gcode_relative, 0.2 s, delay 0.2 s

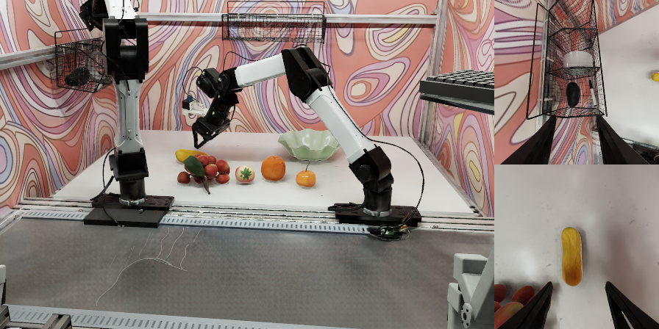R 327 184 87, 30 44 -85, 91 -39 12, 73. L 244 453 415, 61 43 -67, -3 -82 -56, 56. Camera -1072 -108 503, 94 10 -33, 11 -99 0

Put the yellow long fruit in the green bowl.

T1 G91 G1 X-0.2 Y0.3 Z-0.4 A0.1 B0.1 C-0.1 S74.4
T2 G91 G1 X0.0 Y0.0 Z0.0 A0.0 B0.0 C0.0 S57.6
